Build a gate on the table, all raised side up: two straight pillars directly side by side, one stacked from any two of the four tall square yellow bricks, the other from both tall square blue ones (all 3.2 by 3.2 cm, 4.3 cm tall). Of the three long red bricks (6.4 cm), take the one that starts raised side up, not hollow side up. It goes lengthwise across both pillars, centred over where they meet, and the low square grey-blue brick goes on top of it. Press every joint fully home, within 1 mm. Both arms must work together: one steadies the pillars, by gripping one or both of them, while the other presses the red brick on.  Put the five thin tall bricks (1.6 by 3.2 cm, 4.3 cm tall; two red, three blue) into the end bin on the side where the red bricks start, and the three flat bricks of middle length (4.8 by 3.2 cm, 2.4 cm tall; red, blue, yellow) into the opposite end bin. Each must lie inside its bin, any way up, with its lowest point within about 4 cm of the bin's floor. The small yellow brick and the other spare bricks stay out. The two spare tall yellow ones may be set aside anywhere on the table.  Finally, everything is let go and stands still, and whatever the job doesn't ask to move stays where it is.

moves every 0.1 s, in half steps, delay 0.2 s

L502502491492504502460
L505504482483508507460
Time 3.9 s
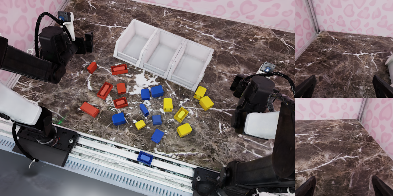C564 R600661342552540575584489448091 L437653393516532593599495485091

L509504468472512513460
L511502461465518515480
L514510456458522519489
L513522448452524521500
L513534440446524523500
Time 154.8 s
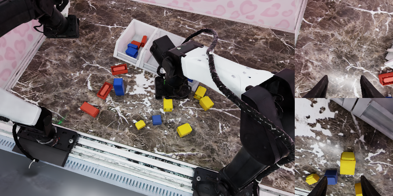C564 R519666327494600504600506505054 L432646382500592539600499502051

R509516495493504492500
R509516495493502492500
R509516495493502492500
R509516495494500494500
R507514496494500494500
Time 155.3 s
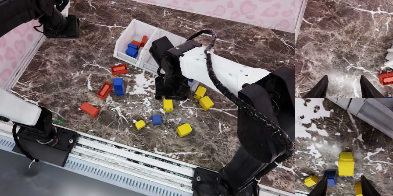C564 R519667327496600503600504502054 L432646382500592539600499502051

R505508496
R504504499
hold
hold
hold
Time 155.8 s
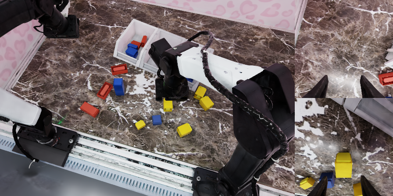C564 R520669327499600500600501502054 L432646382500592539600499502051

R500512500500500500493
R498524501500500500493
R498534501
R500540500
R499540498
R498528501
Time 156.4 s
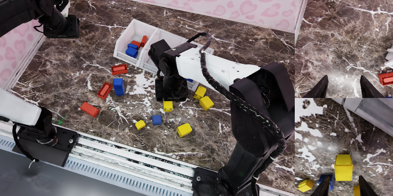C564 R520671327500600500600500502048 L432646382500592539600499502051

R497524503
R497522503
R500526500
R499530498
R499530498
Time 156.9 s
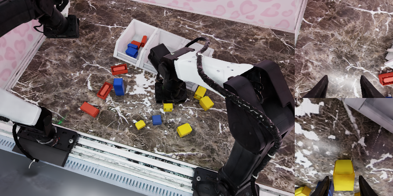C564 R520675327500600500600500502048 L432646382500592539600499502051

R500522500
R500516500
R500510500
R501510498
R501510498
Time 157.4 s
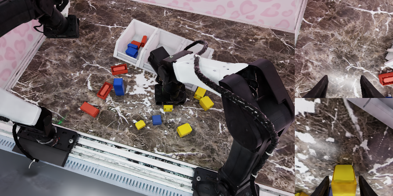C564 R520678327500600500600500502048 L432646382500592539600499502051

R503510497
R501506498
hold
hold
hold
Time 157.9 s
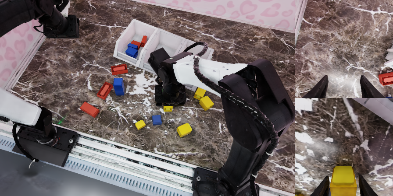C564 R520679327500600500600500502048 L432646382500592539600499502051

hold
hold
R500500500500500500460
R500500500500500500460
R500500500500500500470
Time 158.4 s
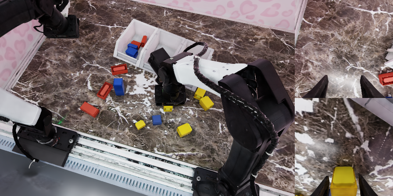C564 R520679327499600500600501502031 L432646382500592539600499502051

R500500500500500500469
R500500500500500500469
R500486500
R499472498
R500456494500504500490
R500440492501510502490
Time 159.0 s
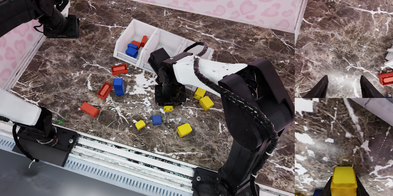C564 R520679327500600500600500502031 L432646382500592539600499502051

R499438484503522503490
R499442475503534503490
R499456463503544503490
R501472454501550502490
R505478448498552501490
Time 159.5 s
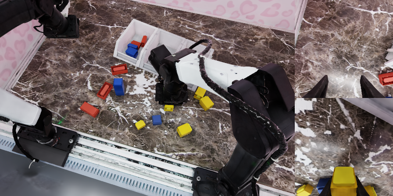C564 R521673324499600500600501491031 L432646382500592539600499502051

R503478453500556500490
R501476456501556502490
R503478455501558502490
R505478455501558502490
R504478453501558502490
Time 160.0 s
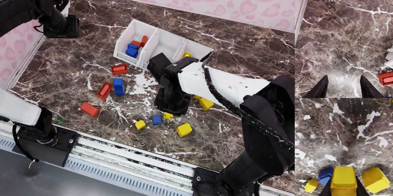C564 R521671316500600500592500462031 L432646382500592539600499502051

R503478453501558502490
R503480453501558502490
R504480453501558502490
R504482453500558500490
R504484465500544500490
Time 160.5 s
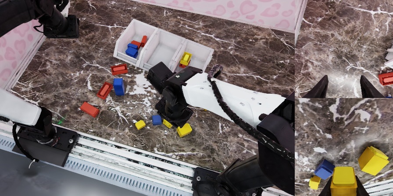C564 R521669307500600501575501434031 L432646382500592539600499502051

R505486469500540500490
R508488472500536500490
R508488470500534500490
R506486477500526500490
R506492479498522501490
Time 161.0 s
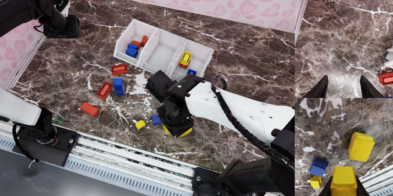C564 R522668301500600502556501417031 L432646382500592539600499502051

R507500481498520501490
R506504479498518501490
R502502480500516500490
R498496488501512502490
R496494495503508503490
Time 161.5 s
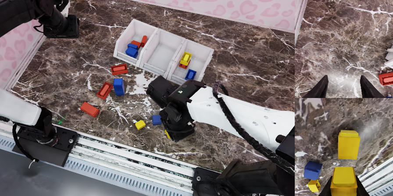C564 R523669298501600500545500411031 L432646382500592539600499502051

R498492499503506503490
R499490498
R499490498
R499490498
R499492498
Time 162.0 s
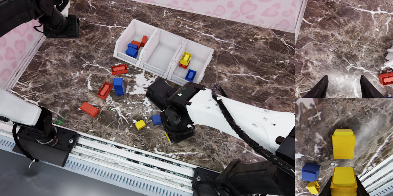C564 R523670297501600500540500409031 L432646382500592539600499502051

R499496498
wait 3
R502518499
R502534499
R502534499
R497536505
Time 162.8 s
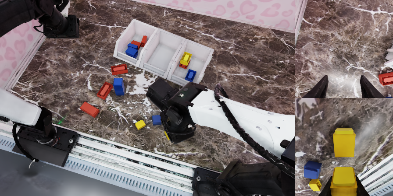C564 R523670296500600501540501408031 L432646382500592539600499502051

R494534508
R496536507
R498534507
R500528508
R505524511
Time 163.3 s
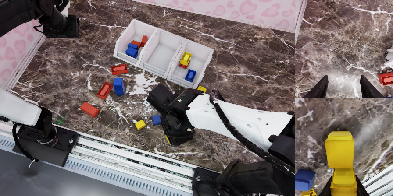C564 R523675296501600501540501408031 L432646382500592539600499502051

R507520508
R511516509
R516512512
R514510511
R509508508
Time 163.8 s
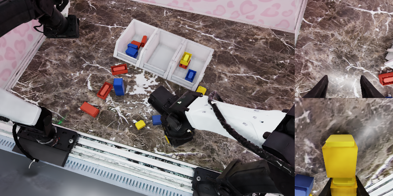C564 R524678296500600502540502408031 L432646382500592539600499502051

R503508503
R503508503
R503508503
R503508503
R505508503
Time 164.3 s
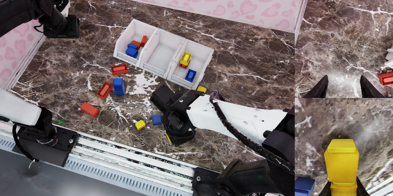C564 R525678297500600502540502408031 L432646382500592539600499502051

R504506501
hold
hold
hold
R500500500498500501523
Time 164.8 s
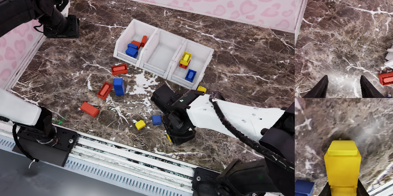C564 R525679298500600501541501409031 L432646382500592539600499502051

R500500500498500501523
R500500500498500501520
hold
hold
hold
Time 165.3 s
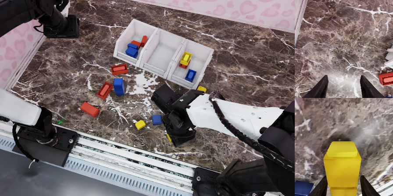C564 R525679297500600500541500409053 L432646382500592539600499502051

R505498503498500507500
R510498505497500511500
R510498505497500509500
R507498504498496513500
R506496505496496516500
R510496505497496518500
R508496506497496518500
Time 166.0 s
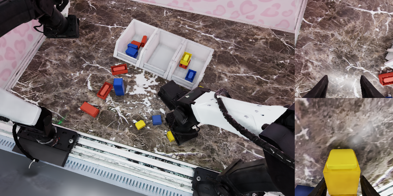C564 R528680298496600497539499408053 L432646382500592539600499502051

R501496502500494513500
R494494502501494510500
R492494500502496506500
R494494500
R496496501
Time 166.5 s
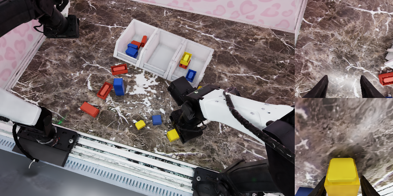C564 R530680299489599494540499408053 L432646382500592539600499502051

R496496501
R496496501
hold
hold
hold
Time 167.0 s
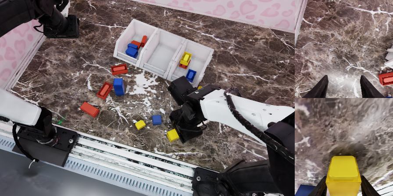C564 R529680299488599495540500409053 L432646382500592539600499502051

hold
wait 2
R500500500500500500475
R500500500500500500475
R502500499500500500487
hold
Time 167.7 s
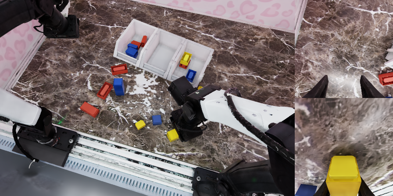C564 R529680299487599495540500409037 L432646382500592539600499502051

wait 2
R502484499
R502470501
R499452504504496499500
R496440507508492498500
R488446510515484493500
R485454511521476487500
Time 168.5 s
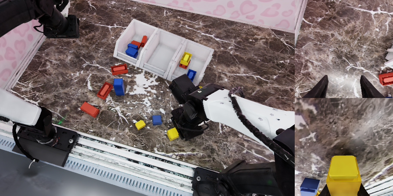C564 R529675300486599497541503409031 L432646382500592539600499502051

R479466513526468482500
R477470522532468480500
R476472530536468481500
R475472535540468482500
R470472540545468482500
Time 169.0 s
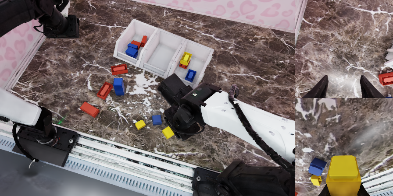C564 R523668300492599508559511420031 L432646382500592539600499502051

R466470546547468484500
R461468550548470486500
R460466554550470485500
R456466555552472484500
R454468554552472484500
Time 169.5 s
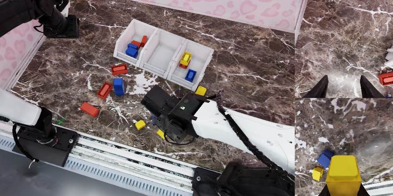C564 R518666302497597526575519437031 L432646382500592539600499502051

R452470554552472484500
R452470554554474484500
R450470555556476483500
R449472553555476481500
R449474553555478481500
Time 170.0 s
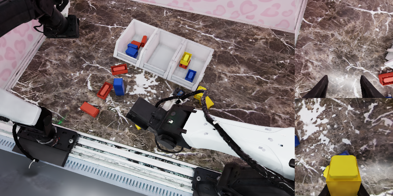C564 R510663307497588548588524460031 L432646382500592539600499502051

R449474551557480481500
R446474550559482482500
R446476550559482482500
R444474550559486482500
R440472551562488483500
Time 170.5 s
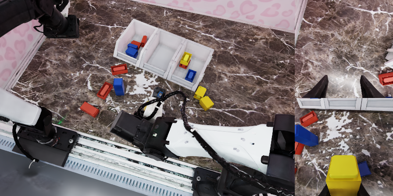C564 R500662312496573569596521483031 L432646382500592539600499502051

R435470549564490485500
R433470547565492487500
R431470548565498487500
R427470549565502489500
R446466537551506497500
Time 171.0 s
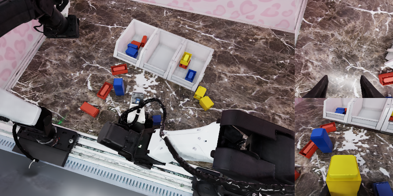C564 R489664318495550586600509501031 L432646382500592539600499502051

R448462535547508503500
R451458532542510508500
R450470530540510507500
R462478520533510505500
R473480514526510509500
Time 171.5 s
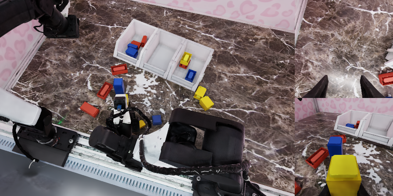C564 R480666323496529596600498505031 L432646382500592539600499502051

R480478510521510513500
R486484508516510512500
R490494507514510511500
R489500505513508509500
R491502505513508509500
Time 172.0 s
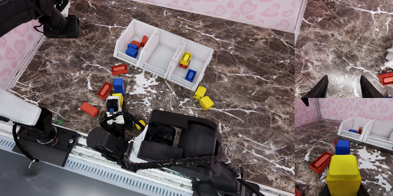C564 R476667325497520598600496504031 L432646382500592539600499502051

R491500505511508509500
R493492504510508512500
R495486504510508512500
R496486501508508512500
R498490501507508510500
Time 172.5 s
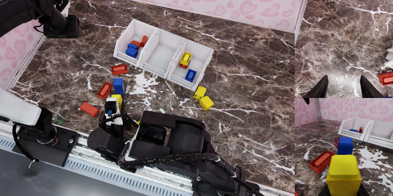C564 R475669326497517598600494504031 L432646382500592539600499502051

R498492501507506510500
R498492501507506508500
R498494501504506507500
R498494501504504505500
R498496501
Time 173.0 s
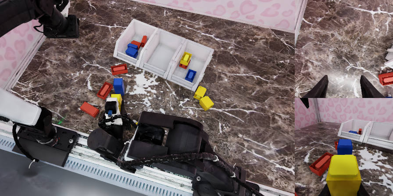C564 R475668326499515599600497502031 L432646382500592539600499502051

hold
hold
hold
hold
R500506515
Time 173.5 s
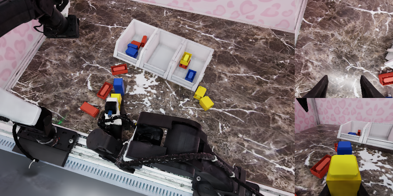C564 R474667326500513599600499500031 L432646382500592539600499502051

R503512530
R500510529
R500510535
R498506536
R495508537
R494506529
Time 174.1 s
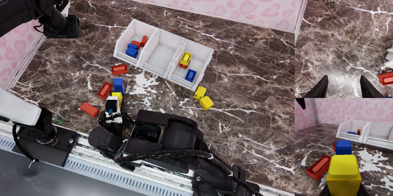C564 R475669329501513599600498499031 L432646382500592539600499502051

R495506525
R494506523
R495506525
R496506522
R496504522
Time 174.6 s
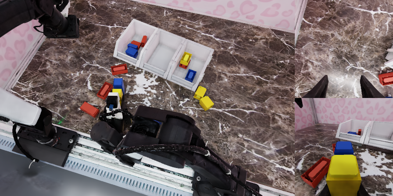C564 R475671333501513599600499499031 L432646382500592539600499502051

R497504524
R496504522
R497504518
R497504511
R497504509
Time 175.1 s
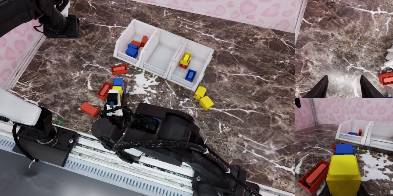C564 R475671335501513599600499499031 L432646382500592539600499502051

R497504509
R498504509
R500504506
R499504502
R500504500
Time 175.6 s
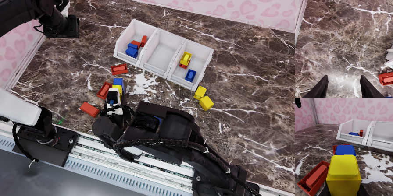C564 R474671336500513599600499500031 L432646382500592539600499502051

R500504500
hold
R500504500
R500504500
R500504500
hold
R502504499
R502504499
R502504499499500498512
R502504499499500498512
R502502499500502500508
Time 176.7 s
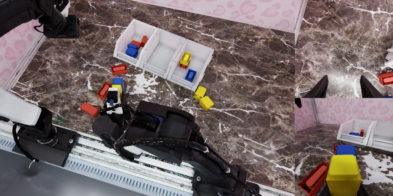C564 R474671337499513599600500501033 L432646382500592539600499502051

R502494499
R502490499
R500490500
R500478500
R500466500
R498454501
R498438501
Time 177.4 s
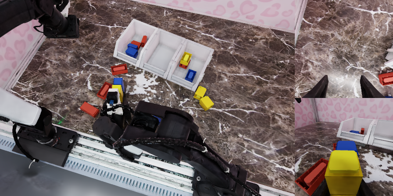C564 R474673337499514599600497502043 L432646382500592539600499502051

R498442501502502508500
R500456500502502506500
R502474499
R504484499
R504482499
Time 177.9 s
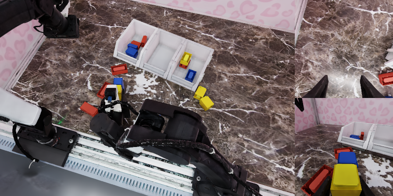C564 R474668337499514599600498502043 L432646382500592539600499502051

R502480499
R502480499
R502482499
R502490499
hold
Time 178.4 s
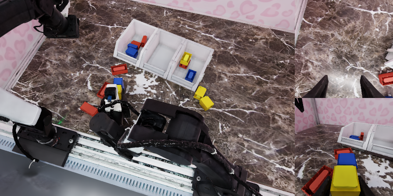C564 R474666337499514599600498501043 L432646382500592539600499502051

hold
hold
hold
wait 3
R500502500500500500485
R500500500500500500485
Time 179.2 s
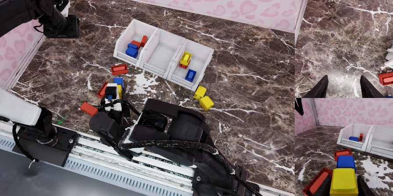C564 R474665337500514599600499501043 L432646382500592539600499502051

R500500500500500500492
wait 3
R500506500499500498500
R502512499499500496500
R502516499496498495500
R502522499496498493500
R503528497495498491500
R503532497495498489500
R503532497495498489500
R503532497495498489500
R503532497495498489500
R503532497495498489500
R503530497495498489500
R503530497495498489500
R503530497495498489500
R503528497495498491500
R501520498495498491500
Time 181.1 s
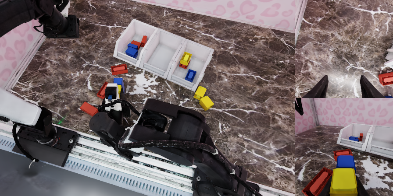C564 R474666337500514599600499500031 L432646382500592539600499502051

R501520498495496491500
R501520498495496491500
R501520498495496491500
R501520498495496491500
R501520498495496491500
R501520498495496491500
R501520498495496491500
R501520498495496491500
R501520498495496491500
R501520498495496491523 L500500500500500500528
R501520498495496491523 L500500500500500500528
R500508500499498496514 L500500500500500500515
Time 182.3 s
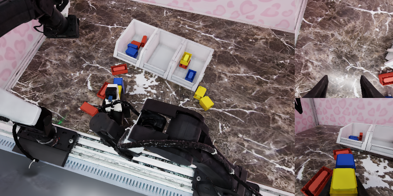C564 R474667337500515599600498500036 L432646382500592539600499502058

R491474505505500509500
R488460508507500515500
R488460508507500515500
R487454506510502518500 L506508477496506501500
R488446502511504522500 L511516455490512501500
